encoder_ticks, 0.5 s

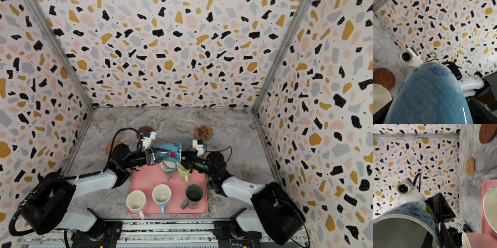R joints 32 76 22 53 -34 91, 254 -33 212, 41 91 0, 0 0 -100, 9. L joints -33 83 31 57 47 -65, 241 -1 248, 17 -98 7, -50 -2 86, 92. Camera -137 -56 886, 65 -2 -76, -1 -100 2
2415,2909,2304,2647,1659,3080,9,1667,2987,2405,2694,2584,1312,92

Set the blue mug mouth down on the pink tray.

2415,2909,2304,2648,1658,3080,0,1669,2989,2409,2697,2575,1313,40
